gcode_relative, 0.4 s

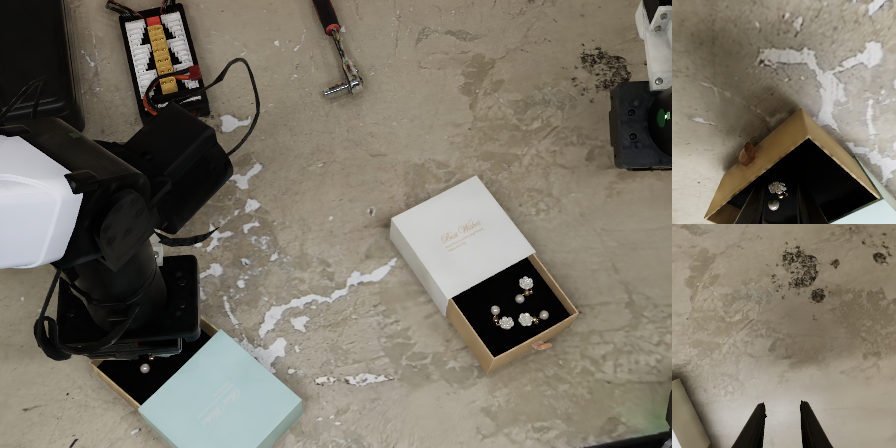R 267 -338 91, 45 -6 -89, -14 -99 0, 27. L 187 98 33, -1 0 -100, -11 -99 0, 24. Camera -120 4 725, 49 -10 -87, -20 -98 0

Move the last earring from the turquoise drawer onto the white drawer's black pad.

T1 G91 G1 X0.0 Y0.0 Z0.0 A0.0 B0.0 C0.0 S27.6
T2 G91 G1 X0.0 Y0.2 Z0.3 A-0.3 B0.0 C0.6 S15.7
